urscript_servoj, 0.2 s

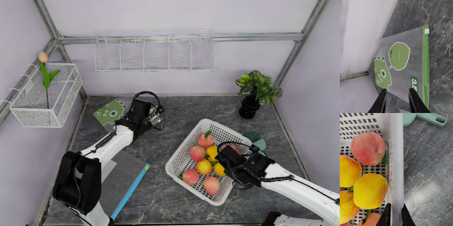R joints 43 68 48 -59 27 77, 209 -213 112, 42 -22 -88, -59 -80 -9, 16. L joints -22 97 71 -19 -23 48, 452 194 162, 75 11 -66, -55 -47 -70, 28. Camera -113 62 872, 64 -1 -77, -1 -100 0
servoj([0.7474, 1.1891, 0.8442, -1.0327, 0.4720, 1.3460]) # right
rq_move(209) # right
servoj([-0.3818, 1.6854, 1.2369, -0.3247, -0.4038, 0.8348]) # left
rq_move(175) # left

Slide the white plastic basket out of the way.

servoj([0.7609, 1.1973, 0.8429, -1.1081, 0.4920, 1.3297]) # right
rq_move(255) # right
servoj([-0.3813, 1.6871, 1.2141, -0.3009, -0.4022, 0.8338]) # left
rq_move(176) # left
